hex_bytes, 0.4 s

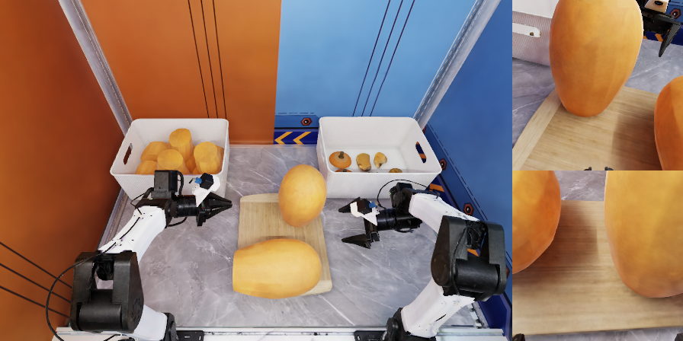R 263 754 427, -89 44 11, 8 -10 99, 93. L -88 680 453, 94 28 22, 25 -6 -97, 8. Camera 873, 0 76 65, 100 1 0

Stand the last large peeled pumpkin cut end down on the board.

7216068D479685F84A00066092A66A88F836889E9A
